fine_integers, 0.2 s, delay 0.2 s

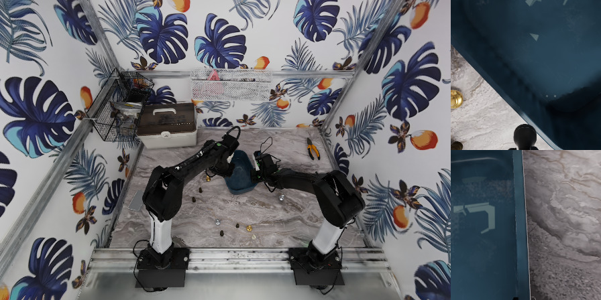R 381 -94 53, 57 24 -79, 25 -96 -11, 5. L 339 62 120, 19 -10 -98, -39 -92 2, 11. Camera -127 58 887, 62 0 -78, 0 -100 0
38112,-9443,5305,-27868,-3073,-9296,545,33930,6203,12050,30023,-6034,3198,1133

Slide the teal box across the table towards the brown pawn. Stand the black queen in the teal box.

31390,-8958,6027,-28020,-1955,-9653,100,40670,1588,12063,31120,-1579,3152,614
